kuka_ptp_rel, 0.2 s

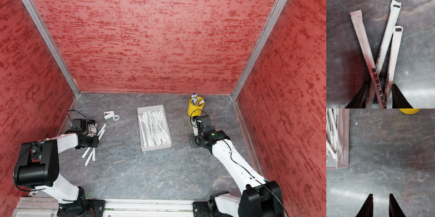R joints 16 72 52 -42 1 4, 293 -224 135, 47 10 -88, 21 -98 0, 20. L joints 9 94 42 -13 5 11, 336 339 15, 43 -1 -90, -6 -100 -1, 35. Camera -121 -55 894, 63 0 -78, 1 -100 1

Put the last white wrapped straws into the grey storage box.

R: GRIP(21.2)
L: PTP_REL {A1 0.03, A2 -0.03, A3 -0.04, A4 0.05, A5 -0.02, A6 -0.02}
L: GRIP(30.1)
